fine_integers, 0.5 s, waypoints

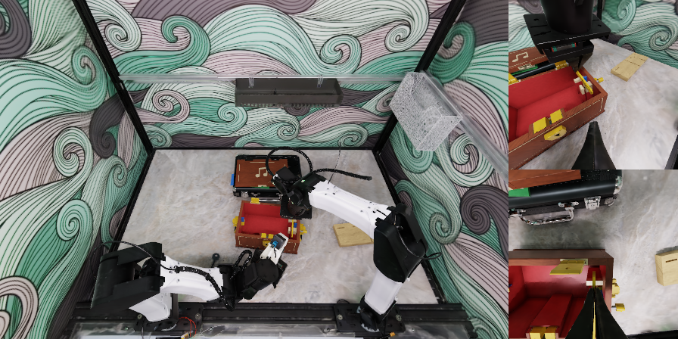R 303 -93 114, 27 -3 -96, -13 -99 0, 3. L 169 -40 116, 71 -58 -41, -63 -77 0, 0. Camera -139 40 871, 65 1 -76, 0 -100 0
30260,-9330,11444,30915,-1998,4260,287,16889,-4050,11607,22254,-7977,14485,0

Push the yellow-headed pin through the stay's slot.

30313,-9141,11329,31033,-1923,4283,0,16898,-4052,11631,22237,-7969,14499,0
